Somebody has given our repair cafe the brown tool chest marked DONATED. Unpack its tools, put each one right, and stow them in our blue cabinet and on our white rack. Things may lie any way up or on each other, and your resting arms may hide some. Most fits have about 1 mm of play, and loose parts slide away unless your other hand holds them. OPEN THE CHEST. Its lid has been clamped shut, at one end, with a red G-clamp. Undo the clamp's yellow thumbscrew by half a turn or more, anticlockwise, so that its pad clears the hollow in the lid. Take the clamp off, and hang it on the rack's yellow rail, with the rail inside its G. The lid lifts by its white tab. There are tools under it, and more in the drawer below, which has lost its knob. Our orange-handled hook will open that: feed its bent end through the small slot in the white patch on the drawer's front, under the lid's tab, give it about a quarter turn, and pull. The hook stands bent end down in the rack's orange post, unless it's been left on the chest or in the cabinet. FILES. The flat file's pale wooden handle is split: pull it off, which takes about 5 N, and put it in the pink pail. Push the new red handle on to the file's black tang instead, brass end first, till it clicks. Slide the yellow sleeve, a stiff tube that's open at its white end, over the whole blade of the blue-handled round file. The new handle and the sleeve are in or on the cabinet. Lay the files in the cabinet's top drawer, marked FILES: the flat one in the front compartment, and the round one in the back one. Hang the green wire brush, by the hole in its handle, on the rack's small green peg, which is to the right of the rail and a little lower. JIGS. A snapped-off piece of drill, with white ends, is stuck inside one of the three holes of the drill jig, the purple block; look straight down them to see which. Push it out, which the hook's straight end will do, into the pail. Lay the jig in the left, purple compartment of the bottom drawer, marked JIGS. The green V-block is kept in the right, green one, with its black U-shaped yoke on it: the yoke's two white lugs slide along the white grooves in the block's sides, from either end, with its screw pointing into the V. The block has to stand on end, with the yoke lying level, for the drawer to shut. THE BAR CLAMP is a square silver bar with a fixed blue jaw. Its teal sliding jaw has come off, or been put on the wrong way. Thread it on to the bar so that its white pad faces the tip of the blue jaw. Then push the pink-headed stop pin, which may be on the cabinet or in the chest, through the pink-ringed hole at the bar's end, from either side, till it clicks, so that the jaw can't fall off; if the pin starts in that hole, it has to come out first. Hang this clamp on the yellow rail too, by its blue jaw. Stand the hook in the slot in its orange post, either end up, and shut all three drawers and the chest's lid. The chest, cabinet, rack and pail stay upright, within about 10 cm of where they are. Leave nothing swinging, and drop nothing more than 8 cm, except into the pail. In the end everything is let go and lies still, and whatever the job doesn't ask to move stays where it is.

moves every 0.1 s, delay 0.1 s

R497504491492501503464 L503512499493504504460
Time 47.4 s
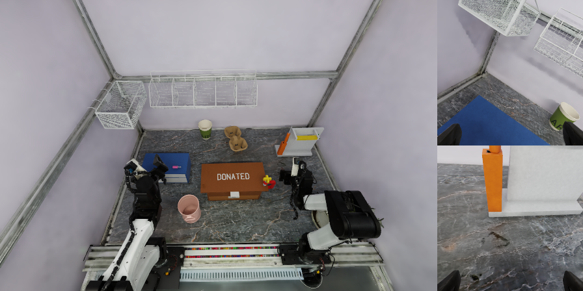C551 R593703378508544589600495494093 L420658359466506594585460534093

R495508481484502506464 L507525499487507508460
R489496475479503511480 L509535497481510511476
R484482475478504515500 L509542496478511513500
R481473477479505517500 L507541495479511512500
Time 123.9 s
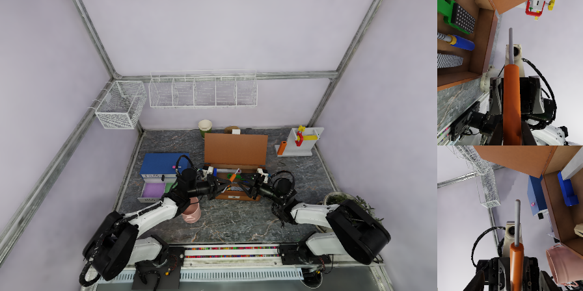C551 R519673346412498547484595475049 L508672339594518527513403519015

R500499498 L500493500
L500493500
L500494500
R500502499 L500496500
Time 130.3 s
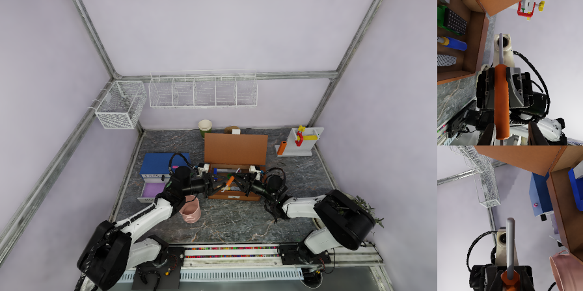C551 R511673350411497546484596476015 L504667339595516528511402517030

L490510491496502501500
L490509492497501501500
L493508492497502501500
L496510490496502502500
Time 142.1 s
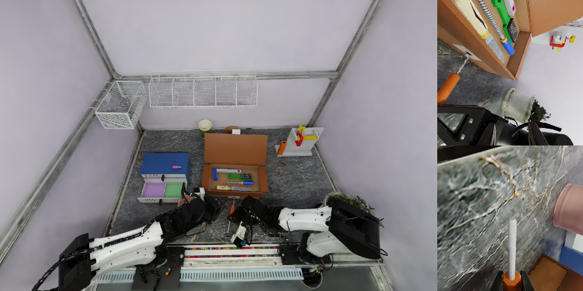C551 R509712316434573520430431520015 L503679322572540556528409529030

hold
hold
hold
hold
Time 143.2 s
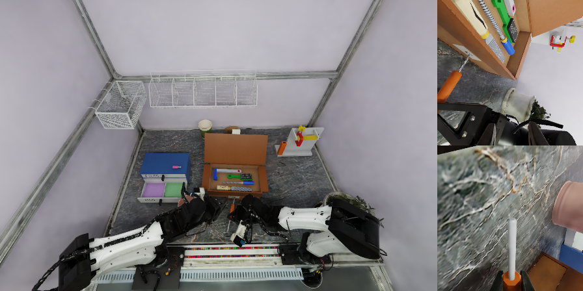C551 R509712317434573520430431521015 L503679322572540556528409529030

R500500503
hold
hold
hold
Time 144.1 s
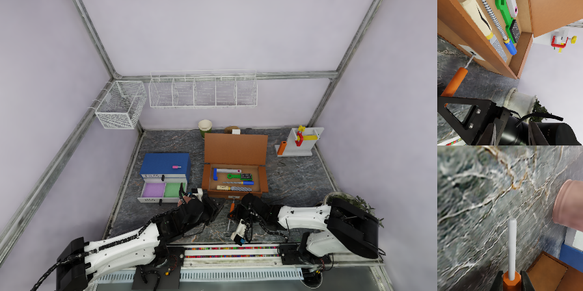C551 R509712318434573520430431520015 L500679321571542556530410531030

L465517495492494511500
L460510495492493509500
L452504497493490508500
L462504497494492506500
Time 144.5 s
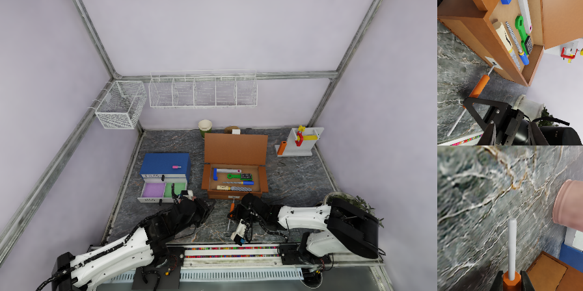C551 R509712318434573520430431520015 L489680320564550558534413537030

L463503496494491506500
L462504497493489506500
L455498498494486504500
L467498498495490503500
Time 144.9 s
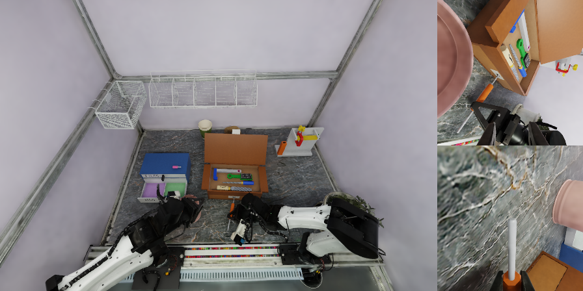C551 R509712318434573520430431520015 L478676320557551564530414541030

L466499497494489503500
L464501497493487503500
L463498498494486502500
L461495498495483502500
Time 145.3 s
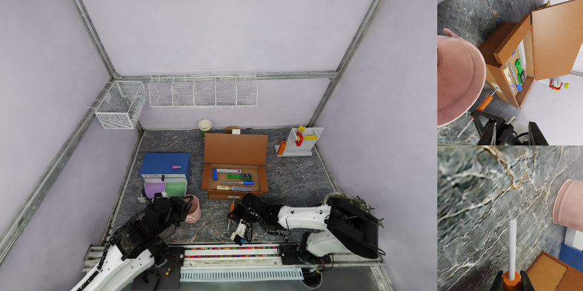C551 R509712318434573520430431520015 L467672321547552571524415547030

L462497496494483502500
L469500496495486502500
L472501496495486502500
L476503496494488502500
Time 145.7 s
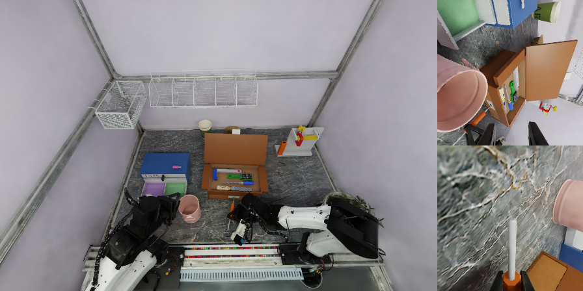C551 R509712318434573520430431520015 L455668322533554578515416552030

L477501497495488501500
L477501498496487501500
L484503497496491501500
L487503497496493501500
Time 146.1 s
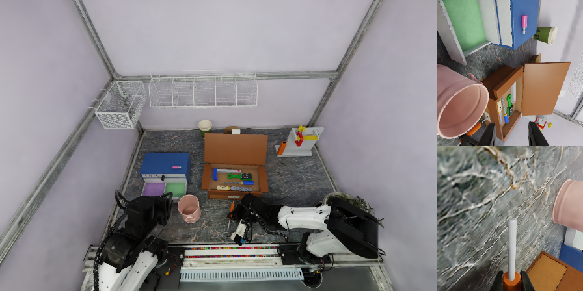C551 R509712318434573520430431520015 L449667321523555580508417555030

L487503498497492501500
L491503499497495500500
L491504499497495500500
L490503500497494500500
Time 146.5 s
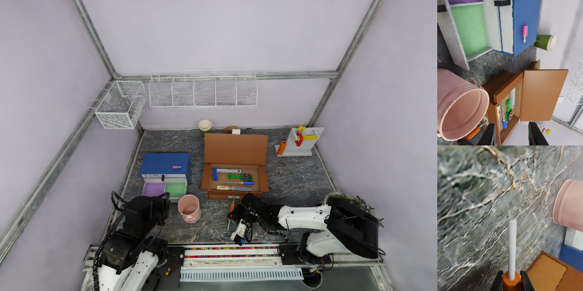C551 R509712318434573520430431520015 L446666321518556581505418556030

L491502499497495501500
L494502499497496501500
L495503499497497501500
L496505500497497501500
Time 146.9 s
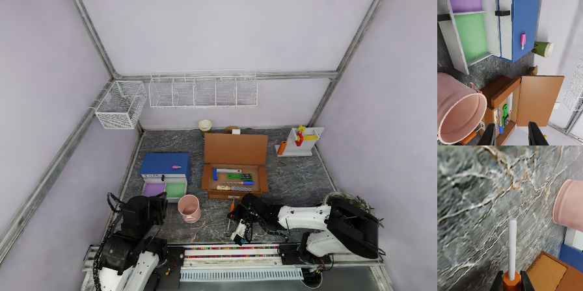C551 R509712318434573520430431520015 L444665321514556582502417556030

L495506500497497501500
L496506500497497500500
L496506500497497500500
L497505500497498500500
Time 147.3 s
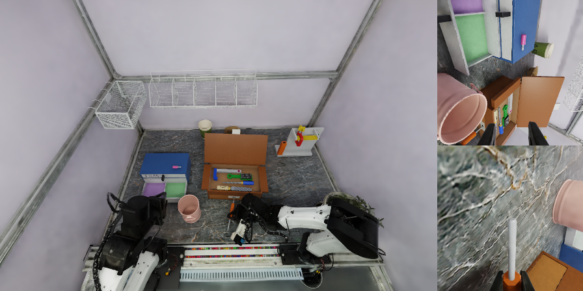C551 R509712318434573520430431520015 L443665321514557581502418557030

L498504500
L499503500
hold
hold
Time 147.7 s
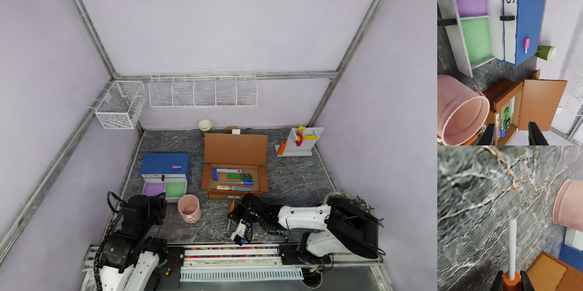C551 R509712318434573520430431520015 L443666321512558580501419559030

hold
R506504500499500496490
R511509501497500493490
R516513499495501486490
R520516496493502479490
R522515494492502472490
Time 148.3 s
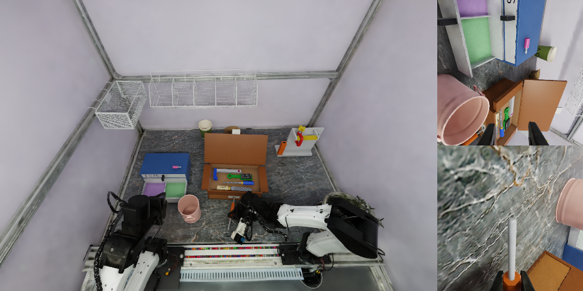C551 R509712319437576518427435521015 L443666321512558580501419559030

R524515493491502468490
R525513492491502465490
R526512490491501463490
R526510489491500464490
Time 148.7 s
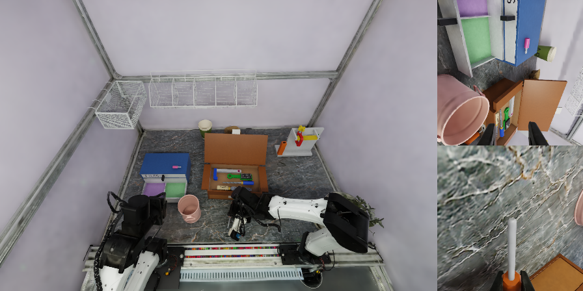C551 R510712320457589513415455526015 L443666321512558580501419559030

R526508489491500465490
R526506489491500465490
R525504488491500465490
R525502488492500465490
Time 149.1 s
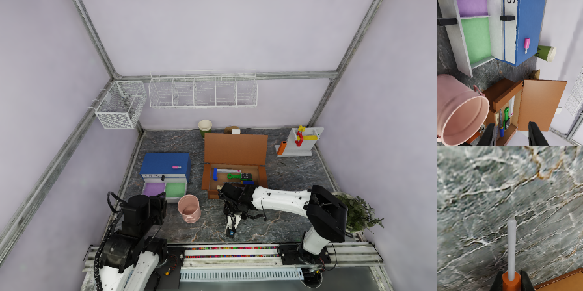C551 R510712320483598506406482528015 L443666321512558580501419559030

R526500488492500465490
R525499489492500466490
R524497490492500467490
R518498490493500472490
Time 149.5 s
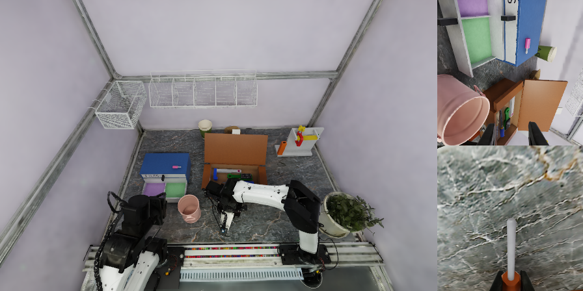C551 R509712320508600500404508528015 L443666321512559580501419559030

R512499491495500477490
R508501485497500485490
R503502479499500492490
R503501466500499495490
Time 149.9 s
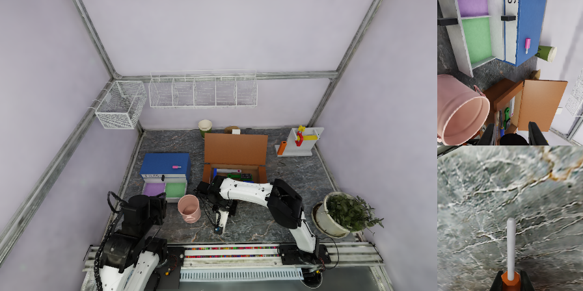C551 R509712320524597496408524530015 L443666321512559580501419559030

R504501457499499496490
R505500449498499496490
R505497441495499497490
R505496450494499498490
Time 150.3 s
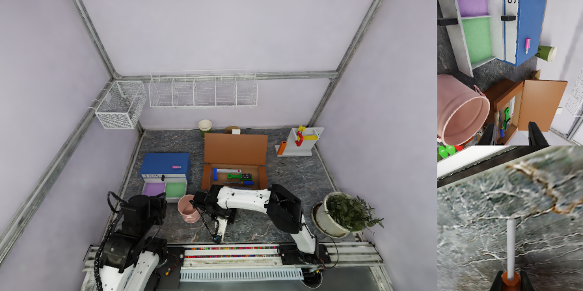C551 R508714314527596501408525531015 L443666321512559580501419559030

R505495455493499499490
R504494459493500500490
R504494459493500500490
R504494458492500500490
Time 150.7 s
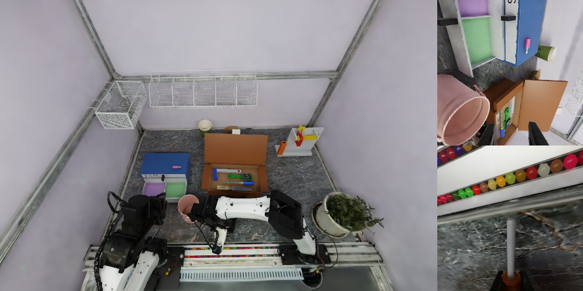C551 R508714305528596503408526530015 L443666321512559580501419559030

R504493460492499500490
R504493464492499500490
R505493467492499500490
R505493468492499500490
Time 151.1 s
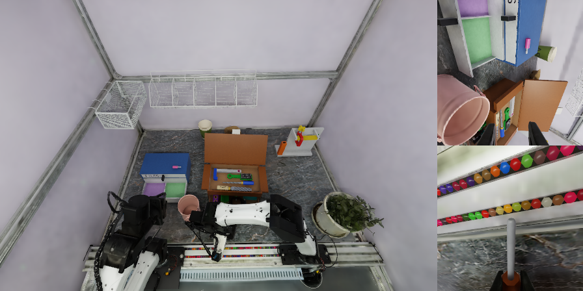C551 R508714300529596503409527531015 L443666321512559580501419559030

R505493468492498500490
R505493467492498500490
R505493470492498501490
R505493473492498501490
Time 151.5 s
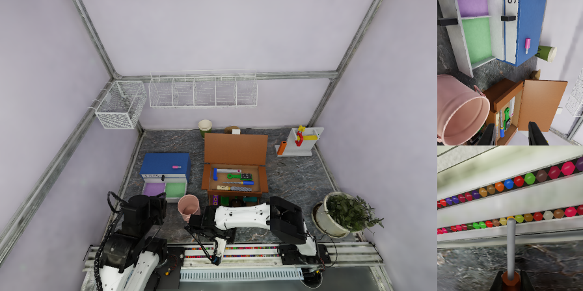C551 R508714297529596503409527530015 L443666321512559580501419559030

R505493476492498501490
R505493478492499500490
R505493478492499500490
R505493478492499500490
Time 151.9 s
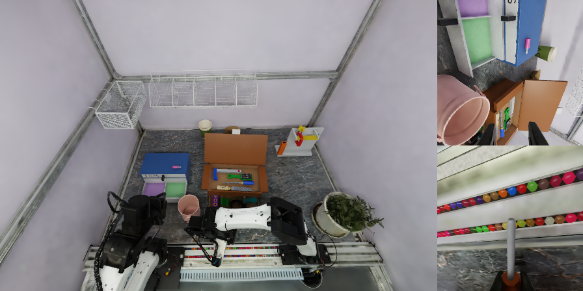C551 R508714296529596503408527530015 L443666321512559580501419559030

R505494479493499500490
R505495484494499500490
R504497492496500499490
R504499498
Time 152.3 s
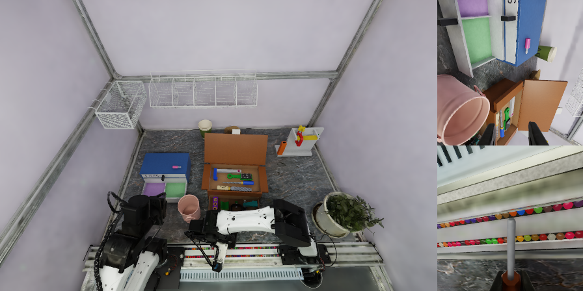C551 R508713290527596497407526527015 L443666321512559580501419559030

R504500501
R504501501
R504501502
R504501502
R504501501
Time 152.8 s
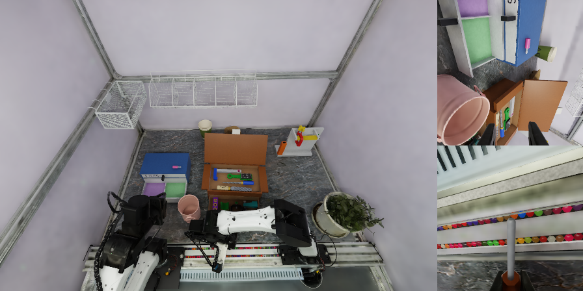C551 R508712290526596497407526527015 L443666321512559580501419559030

R504501501
R504501501
R504501501
R503501501
R503501501
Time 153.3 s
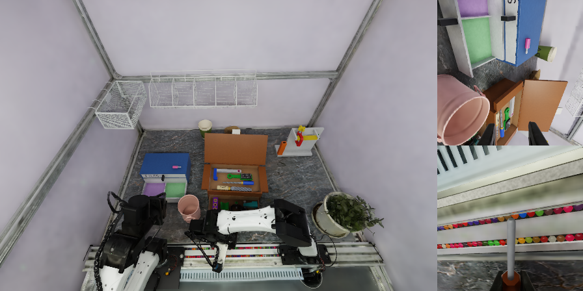C551 R508712290527596496407527526015 L443666321512559580501419559030

R503501501
R503501501
R502501501
R502501501
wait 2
R497502505501500501490
R494502509502499503490
R488503510504500510490
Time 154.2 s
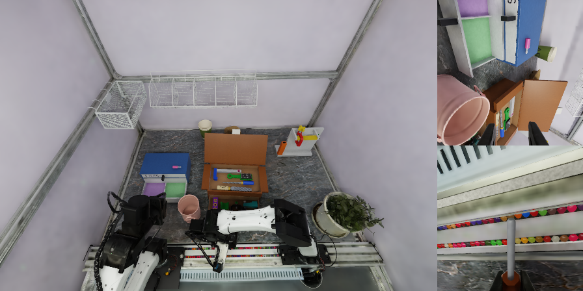C551 R509712290528596495408528527015 L443666321512559580501419559030

R482503512506500517490
R478501512509500526490
R475500512510500530490
R475498512512500533490
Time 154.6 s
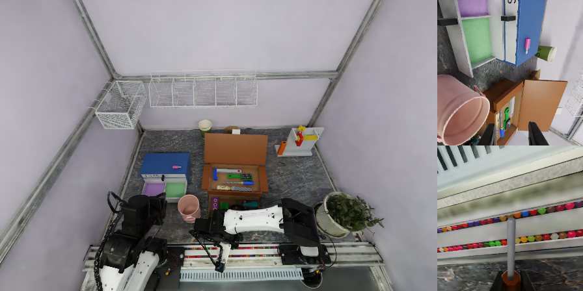C551 R509712290520598496406520527015 L443666321512559580501419559030

R473497512513501534490
R473495513513501535490
R473493513513502535490
R473491513513503535490
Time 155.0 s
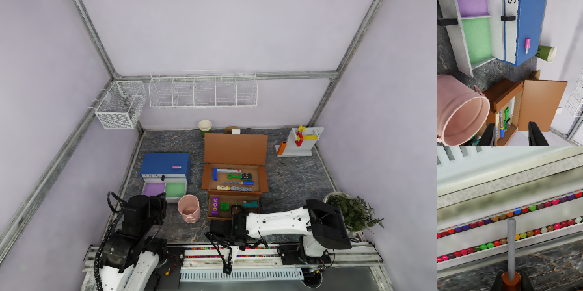C551 R509712290490599503404490526015 L443666321512559580501419559030

R473489513513503535490
R473486512513504535490
R473484512512505536490
R473481512512505536490
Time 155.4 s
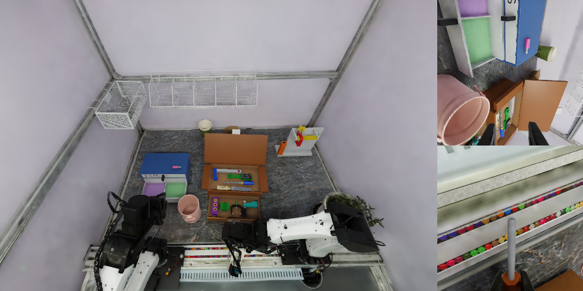C551 R509712290464593510410463524015 L443666321512559580501419559030

R475479512511505537490
R480482511509505529490
R483485510507505522490
R486488509505505515490
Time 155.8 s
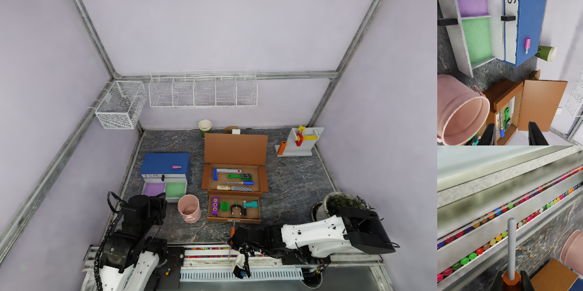C551 R509712290444581515422442521015 L443666321512559580501419559030

R489490509505505512490
R492492508504504511490
R494494507504504509490
R496496507504504508490
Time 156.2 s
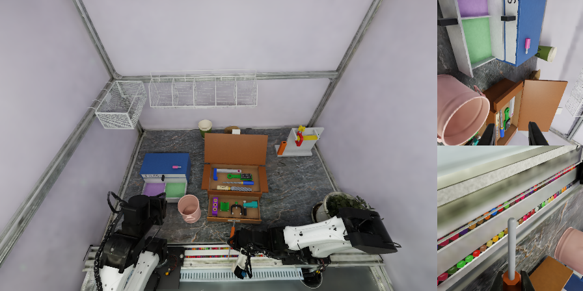C551 R508712291439577517425436520015 L443666321512559580501419559030

R498498507503504506490
R498498506503504505490
R498498506502504504490
R498498507502505504490
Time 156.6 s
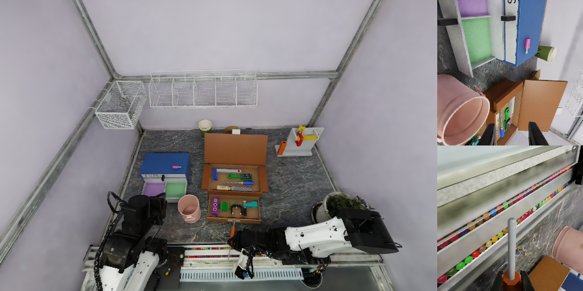C551 R508712291436575517427434519015 L443666321512559580501419559030

R498498506502505503490
R498498507502505503490
R498498507502505503490
R498497507502504503490
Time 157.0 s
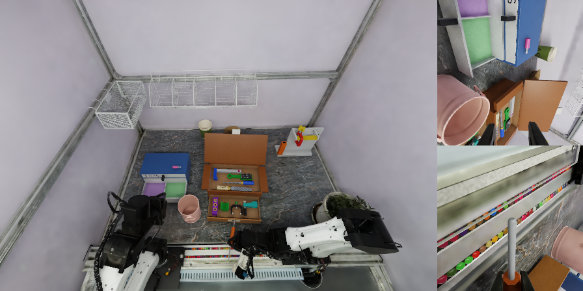C551 R508712291435574517428433519014 L443666321512559580501419559030

R498497506502504502490
R498498506502504502490
R498498505501503501490
R499498504
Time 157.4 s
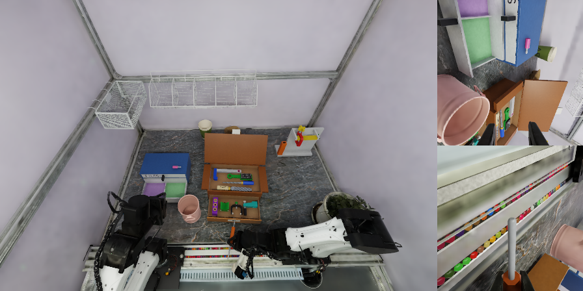C551 R508712291435573519429432520014 L443666321512559580501419559030

R499498504
R499498504
R499498504
R499499503
R499498502
R499498502
R499498502
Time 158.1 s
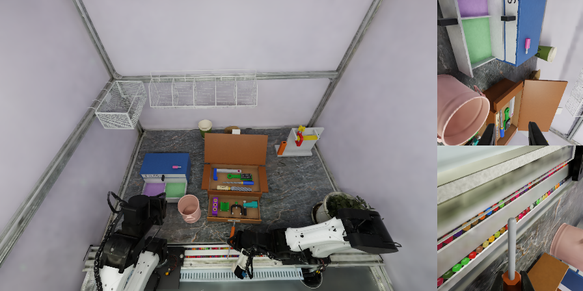C551 R508712291435573519430432520014 L443666321512559580501419559030

R499498502
R499498501
R499498501
R499498501
R499498501
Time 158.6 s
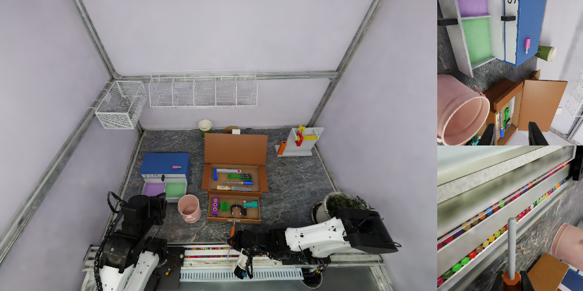C551 R508712291435573519429432520014 L443666321512559580501419559030

hold
hold
hold
hold
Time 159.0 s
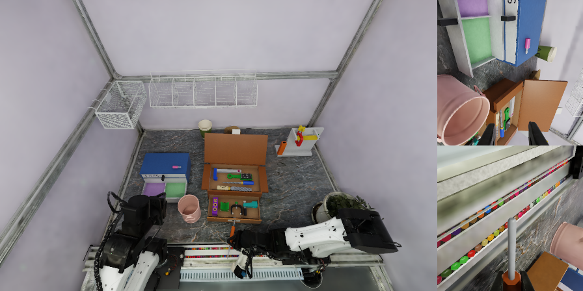C551 R508712292435573520430432520014 L443666321512559580501419559030

R500499499
R500500498
R500500497
R500500497
R499500496
R499500495
R498500494499501500490
R498500493
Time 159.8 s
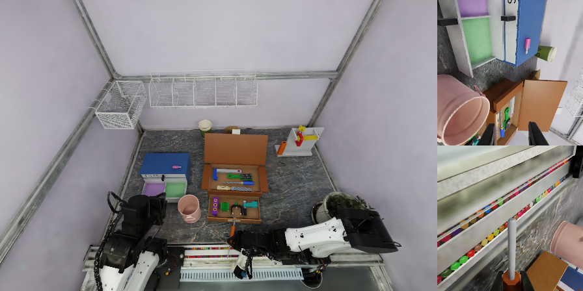C551 R508712292435573522430432520014 L443666321512559580501419559030

R497500490
R497500487
R497500488
R497499485497497501490
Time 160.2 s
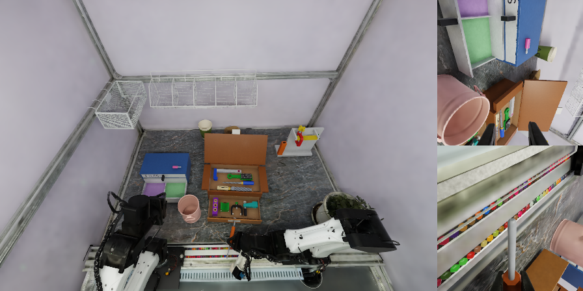C551 R508712291436573525430432521014 L443666321512559580501419559030

R496499482496496501490
R495499480496495501490
R495499481496495501490
R496500486496495501490
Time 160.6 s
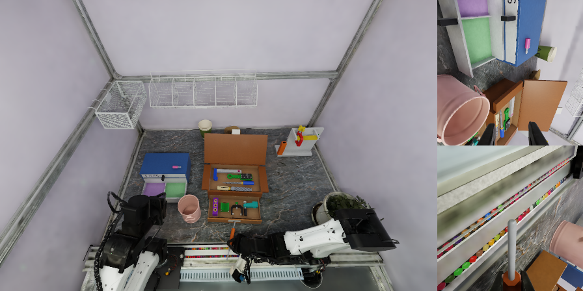C551 R508712289436573525430432521014 L443666321512559580501419559030

R496499490497496501490
R495499491497496501490
R495499491497496501490
R495499491497496502490
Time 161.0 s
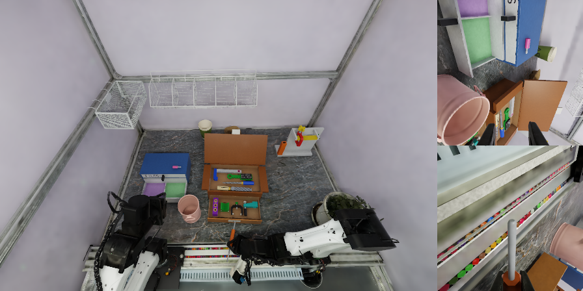C551 R508712288437573524429432521014 L443666321512559580501419559030

R495499491497496502490
R495498492497497502490
R495498493497497502490
R496498493497497502490
R496498494497497502490
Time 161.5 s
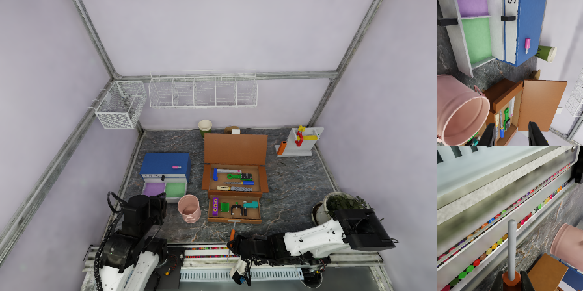C551 R508712288437574524429432521014 L443666321512559580501419559030

R497498495498498501490
R498499495
R498499496
R498499496
R498499496
R498499496
R498499496
R498499496
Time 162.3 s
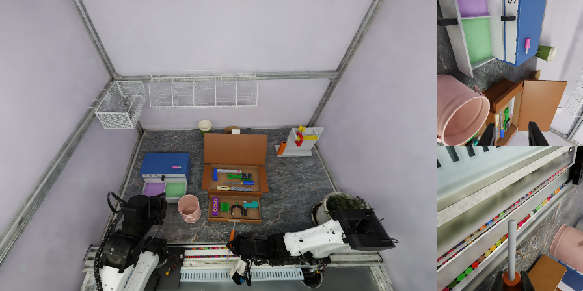C551 R507712288436573523430432521014 L443666321512559580501419559030

R498499497
R498499499
R498500500
R499500501
R499500502
R499500503
R499500504
R499500504
R499500504
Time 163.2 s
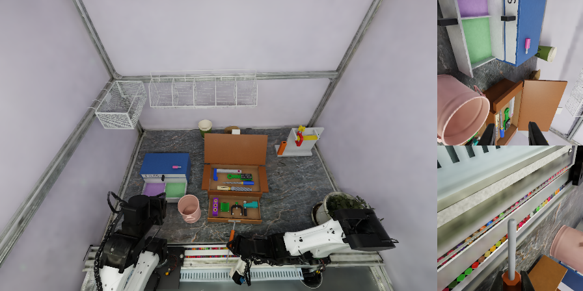C551 R507712288436574523430432521014 L443666321512559580501419559030

R499500506
R500500507501500501490
R500500508
R500501508
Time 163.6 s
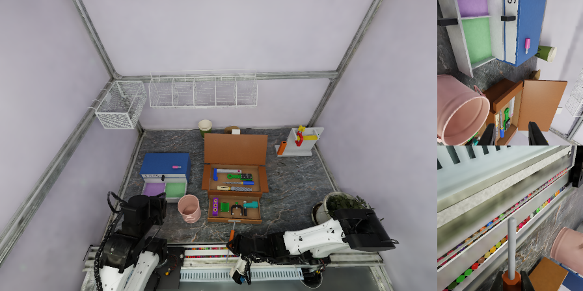C551 R507712288436574520429433521014 L443666321512559580501419559030

R500501507502502501490
R500501506502502500490
R500501505503503500490
R500501504503503500490
R499500501502503500490
